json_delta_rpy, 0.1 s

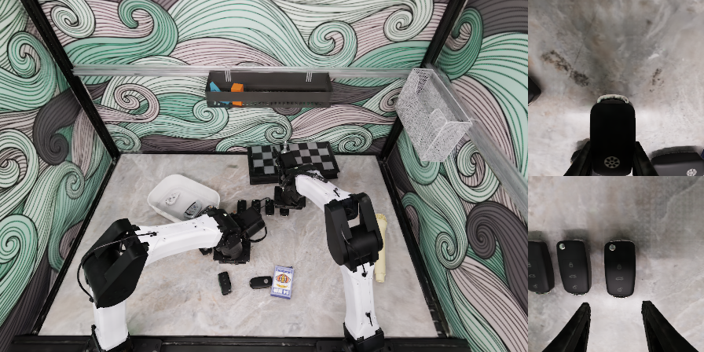R 445 -137 59, 27 10 -96, 0 -99 -10, 45. L 253 25 51, 16 -1 -99, -2 -100 1, 33. Camera -127 -63 887, 65 0 -76, 1 -100 0

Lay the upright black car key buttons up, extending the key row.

{"right": {"position": {"x": -13.1, "y": 5.9, "z": 9.7}, "rotation": {"roll": 7.2, "pitch": -0.1, "yaw": -0.4}, "grip": 0.49}, "left": {"position": {"x": 2.1, "y": 0.5, "z": 4.4}, "rotation": {"roll": -1.9, "pitch": -1.1, "yaw": -7.0}, "grip": 0.00}}
